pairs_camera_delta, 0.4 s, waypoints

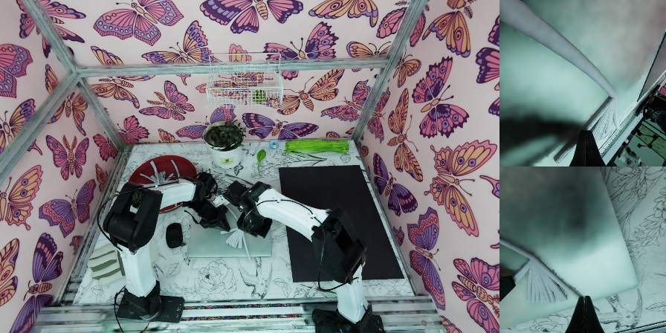R 16 233 849, 0 62 79, 90 35 -28, 0. L -83 231 905, 62 68 39, 74 -33 -58, 0. Camera 881, -2 -62 -78

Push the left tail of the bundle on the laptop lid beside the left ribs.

R: position x=+42 y=+5 z=-12 rotation rx=-0.4 ry=+0.3 rz=-0.2 grip=+50 | L: position x=-6 y=-17 z=-28 rotation rx=+0.0 ry=-2.6 rz=+2.9
